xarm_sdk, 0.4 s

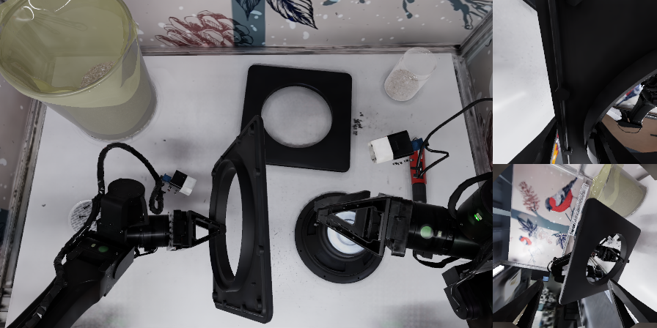R 233 -94 390, 19 98 -9, 29 -14 -95, 94. L 238 71 153, 6 -94 -33, 0 -33 94, 48. Camera 147 2 848, 31 1 -95, 0 -100 -1
right.set_servo_cartesian([232.6, -94.4, 390.4, -95.4, -18.1, -9.3])
right.set_gripper_position(848)
left.set_servo_cartesian([238.2, 70.6, 152.9, 109.1, -1.1, 3.0])
left.set_gripper_position(428)

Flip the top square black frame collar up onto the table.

right.set_servo_cartesian([229.6, -135.3, 367.6, -106.0, -35.7, -11.1])
right.set_gripper_position(849)
left.set_servo_cartesian([237.6, 126.5, 121.8, 135.7, 1.1, 0.1])
left.set_gripper_position(33)
